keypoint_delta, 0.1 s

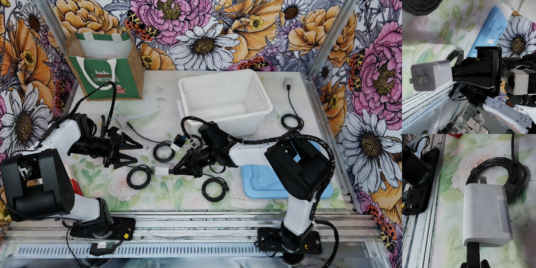R -68 769 356, -86 45 -22, 2 48 88, 8. L -195 691 380, 89 46 7, 38 -81 45, 56. Camera 844, 2 83 55, 100 -2 0

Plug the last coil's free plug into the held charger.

R507507492502521531501502521 L506483498503504486486518515
